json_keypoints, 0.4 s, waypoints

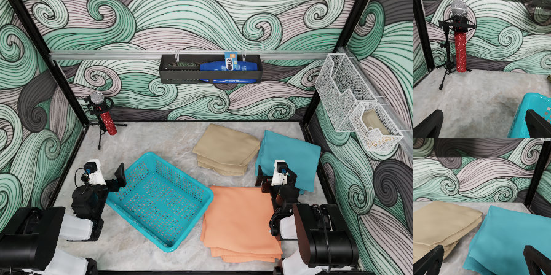R 369 -309 139, 100 -1 -9, -1 -100 1, 94. L 365 305 152, 100 -1 -5, 0 -100 9, 94. Camera -125 -63 890, 65 0 -76, 0 -100 0
{"right": {"points": [249.5, -307.7, 149.7, 369.6, -252.0, 138.1, 368.3, -366.2, 139.2]}, "left": {"points": [245.0, 306.3, 157.4, 364.6, 248.5, 157.2, 365.1, 362.1, 146.4]}}

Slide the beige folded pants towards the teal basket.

{"right": {"points": [268.1, -294.9, 163.0, 385.0, -258.5, 133.8, 384.2, -334.3, 134.6]}, "left": {"points": [252.3, 303.7, 183.6, 369.8, 261.3, 168.0, 372.0, 336.8, 163.3]}}
